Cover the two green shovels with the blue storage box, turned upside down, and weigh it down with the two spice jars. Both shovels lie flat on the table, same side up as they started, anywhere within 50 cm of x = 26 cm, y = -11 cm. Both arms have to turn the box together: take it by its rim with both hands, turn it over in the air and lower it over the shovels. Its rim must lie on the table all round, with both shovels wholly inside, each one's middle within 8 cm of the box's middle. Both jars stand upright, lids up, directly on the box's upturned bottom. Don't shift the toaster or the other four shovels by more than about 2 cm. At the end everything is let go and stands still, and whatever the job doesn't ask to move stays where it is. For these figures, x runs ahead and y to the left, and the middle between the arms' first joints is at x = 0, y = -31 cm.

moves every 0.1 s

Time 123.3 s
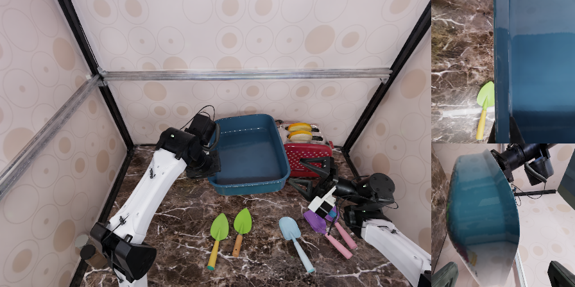C545 R553629347408490537512401503087 L492642358528590533595470501003

R499503499
hold
hold
hold
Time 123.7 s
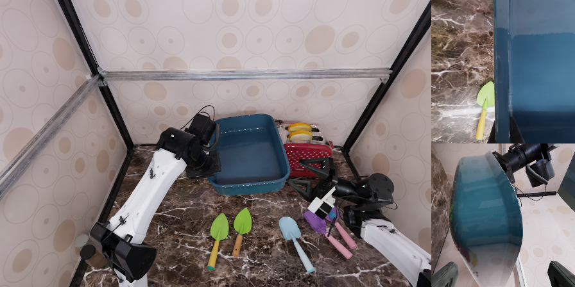C545 R553630347407490536511401502088 L492642358528590533595470501003

hold
R497502503498500501500
R495503505497499501500
R488504509495499502500
R483504512495500502500
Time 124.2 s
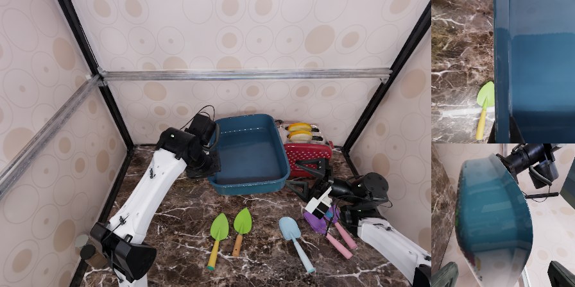C545 R550632348406491534512401506088 L492642358528590533595470501003

R478501513497501502500
R477498515499503501500
R483497515500504501500
R489498515500505501500
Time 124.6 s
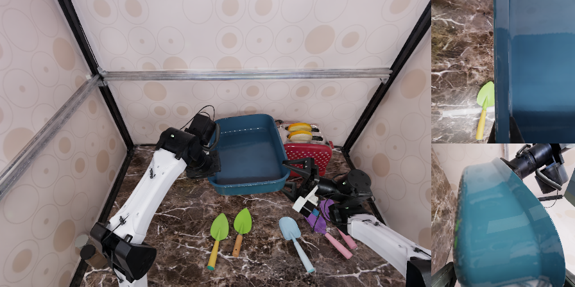C545 R542634349406491531512401508088 L492642358528590533595470501003

R496498513500505501500
R498497511500504501500
R500495509501504501500
R500494508501503501500
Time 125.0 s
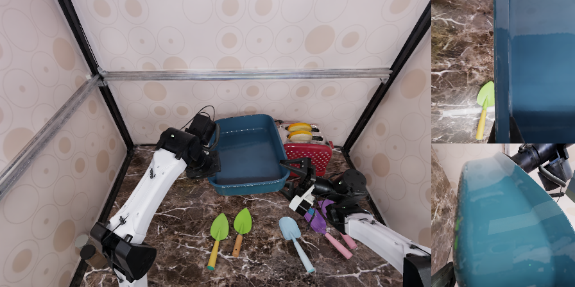C545 R541635351406491533513401508088 L492642358528590533595470501003

R501494507
R501494507
R501494507
R501494507
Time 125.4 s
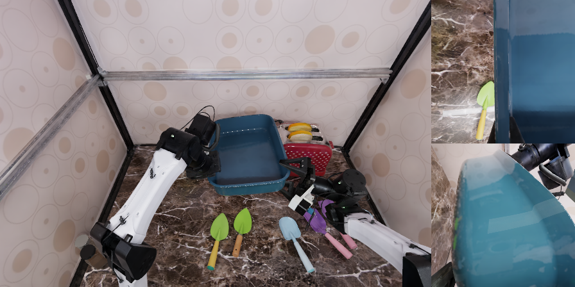C545 R541635352406491534513401508088 L492642358528590532595470501003

R501494505
R501494503
R500497501
hold
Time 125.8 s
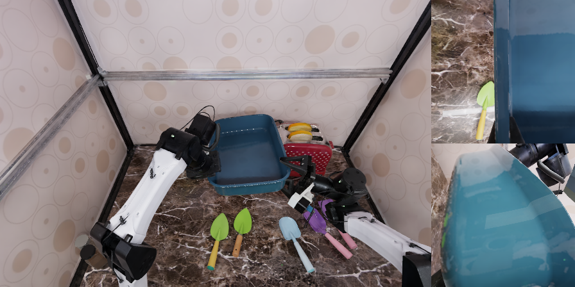C545 R541634353407490535513401507088 L492642358528590533595470501003

hold
hold
R500499500500500500462
R500499500500500500462
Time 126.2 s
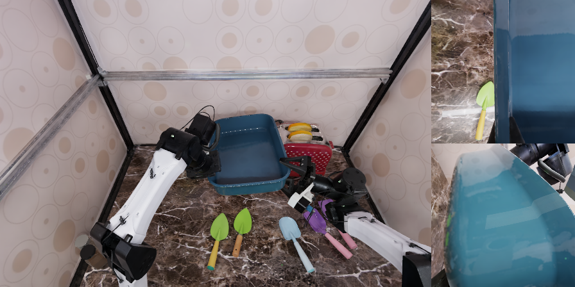C545 R541634353407490535513401507083 L492642358528590533595470501003

R500498499500500500468
R500498499500500500468
R500498499500500500468
L499499500500500500527
L499499500500500500527
R500497499 L498500499500500501519
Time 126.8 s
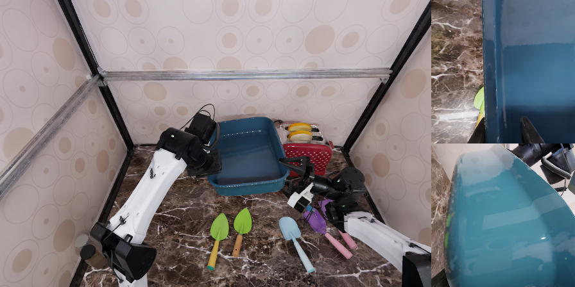C545 R541636353407492536513402512083 L493641359530589535595468500029

R500493498504500500490 L496503495498500502500
R500492498505500500490 L495503494497500503500
R501492498505500500490 L495504494497500503500
R501492498505500500490 L494497494500498503500
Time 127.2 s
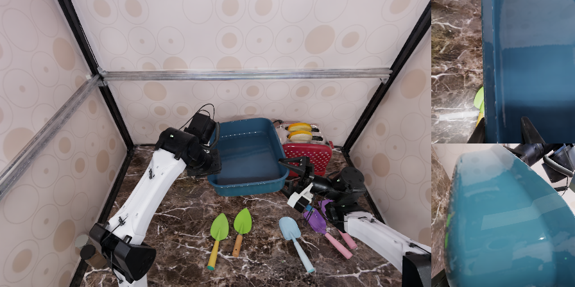C545 R541636353407492536513402512083 L492641359530589534595468501029

R500492498505500500490 L493489495505497502500
R501492498505500500490 L490469494514495502500
R501492499505500500490 L486454494521492502500
R502489499504500501490 L490444512527493499500
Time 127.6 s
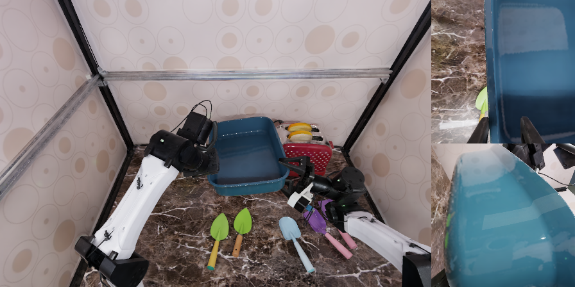C545 R541635353407491536513401511083 L490630355530583547594467497029

R503487500 L495443531530495495500
R505483501500500501490 L503446556533499492513
R507480502497499501490 L510445570535504489513
R509476503494499501490 L512441578538508488516
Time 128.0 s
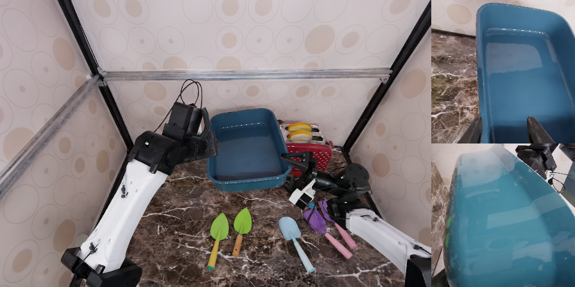C545 R541628353407489534514401505083 L491613366537562569591460487044

R512476504490499501490 L517441581539512487510
R513476506487500501490 L520445578540516488515
R514476507485499501490 L521446573541518489510
R514475507484499501490 L516445563543519491514
